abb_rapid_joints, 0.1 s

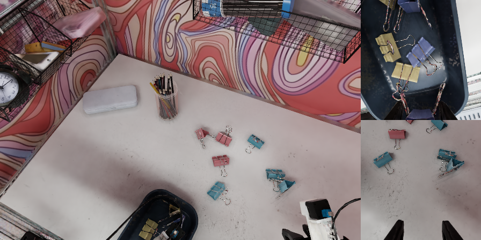R joints 6 66 46 -35 -18 -24, 291 -225 152, 51 36 -78, 57 -82 -1, 43. L joints -74 86 62 -63 -9 -51, 97 59 109, 16 -1 -99, -37 -93 -5, 38. Camera 135 -10 722, 48 21 -85, 40 -92 0
T_ROB_R: MoveAbsJ [5.7,66.1,45.7,-34.9,-17.8,-23.7], vmax, fine, tool0;
T_ROB_R: g_MoveTo 42.7;
T_ROB_L: MoveAbsJ [-73.9,85.6,61.9,-62.8,-9.1,-50.5], vmax, fine, tool0;
T_ROB_L: g_MoveTo 37.6;

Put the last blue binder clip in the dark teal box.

T_ROB_R: g_MoveTo 42.9;
T_ROB_L: MoveAbsJ [-74.0,85.6,58.5,-56.6,-7.9,-47.1], vmax, fine, tool0;
T_ROB_L: g_MoveTo 14.9;
